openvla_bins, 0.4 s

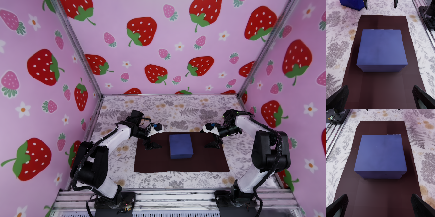R 235 174 838, -80 43 41, -6 -74 66, 93. L -21 173 829, 82 36 45, 2 76 -65, 93. Camera 882, 0 -64 -77

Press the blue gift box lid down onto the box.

128 128 128 128 127 128 255 128 128 128 129 129 128 255
